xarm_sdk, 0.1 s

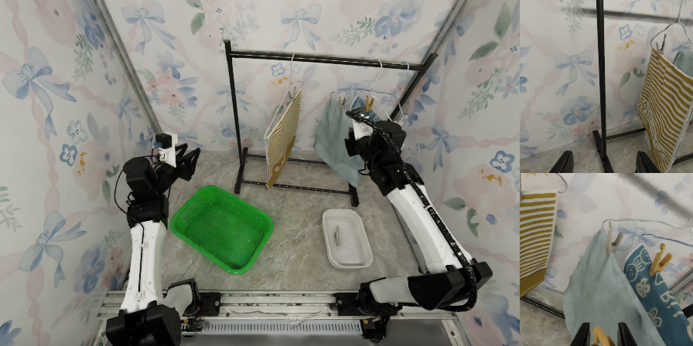R 441 -246 434, 98 -2 -21, 7 -90 43, 19. L 361 286 413, 90 -43 -1, -43 -90 1, 43. Camera -119 76 893, 63 -1 -78, 0 -100 1
right.set_servo_cartesian([441.0, -245.9, 434.0, 115.4, -61.4, 66.0])
right.set_gripper_position(177)
left.set_servo_cartesian([361.2, 285.8, 413.4, 120.2, -89.2, 34.3])
left.set_gripper_position(395)

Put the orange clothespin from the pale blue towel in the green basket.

right.set_servo_cartesian([414.5, -229.5, 414.7, 122.5, -59.8, 63.6])
right.set_gripper_position(0)
left.set_servo_cartesian([361.2, 285.9, 413.3, 121.6, -89.1, 32.9])
left.set_gripper_position(403)
